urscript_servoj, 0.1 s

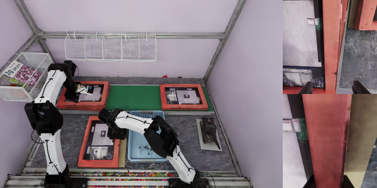R joints 56 128 102 -60 -3 56, 241 71 30, 1 8 -100, 0 -100 -8, 31. L joints 2 126 127 -86 -1 91, 443 322 154, 8 1 -100, -100 -2 -8, 57. Camera -108 -61 873, 63 0 -78, 0 -100 1
servoj([0.9825, 2.2360, 1.7735, -1.0452, -0.0495, 0.9780]) # right
rq_move(170) # right
servoj([0.0280, 2.1981, 2.2245, -1.5072, -0.0151, 1.5855]) # left
rq_move(101) # left

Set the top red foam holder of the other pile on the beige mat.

servoj([0.9799, 2.1766, 1.8239, -1.1175, -0.0797, 0.9779]) # right
rq_move(255) # right
rq_move(100) # left
